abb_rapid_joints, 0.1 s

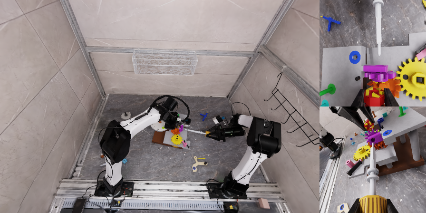R joints -17 113 67 -83 -65 -103, 286 -236 130, 3 95 -31, 88 -18 -45, 32. L joints -40 108 90 -43 19 62, 323 -40 164, 14 -55 -82, -93 22 -31, 26. Camera -119 83 849, 65 -1 -76, 1 -100 3
T_ROB_R: MoveAbsJ [-17.4,113.2,67.4,-83.2,-65.5,-103.3], vmax, fine, tool0;
T_ROB_R: g_MoveTo 31.7;
T_ROB_L: MoveAbsJ [-39.8,107.7,90.1,-43.0,18.9,62.5], vmax, fine, tool0;
T_ROB_L: g_MoveTo 25.7;

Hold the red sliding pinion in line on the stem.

T_ROB_R: MoveAbsJ [-17.4,113.2,67.3,-83.2,-65.5,-103.3], vmax, fine, tool0;
T_ROB_R: g_MoveTo 20.4;
T_ROB_L: MoveAbsJ [-40.2,107.0,89.2,-42.1,18.2,62.2], vmax, fine, tool0;
T_ROB_L: g_MoveTo 13.7;
